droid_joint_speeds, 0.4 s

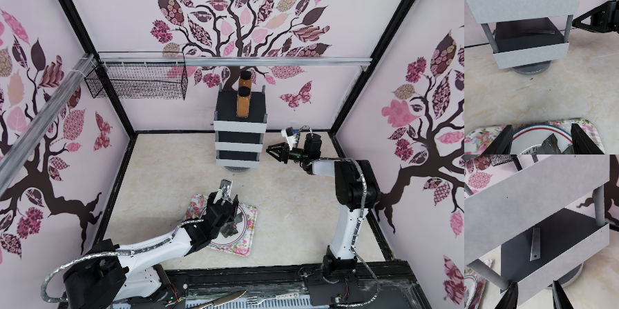R joints -1 118 67 32 -64 7, 485 -160 147, 42 90 -15, 80 -44 -40, 34. L joints -59 73 33 9 -30 -17, 265 49 152, 84 -36 -42, -39 -92 -1, 60. Camera -112 80 870, 62 -7 -78, -9 -100 2

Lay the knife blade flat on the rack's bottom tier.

[-0.10, -0.07, -0.02, -0.14, -0.08, -0.08, 0.64, 0.00, 0.00, 0.00, 0.00, 0.00, 0.00, 0.36]
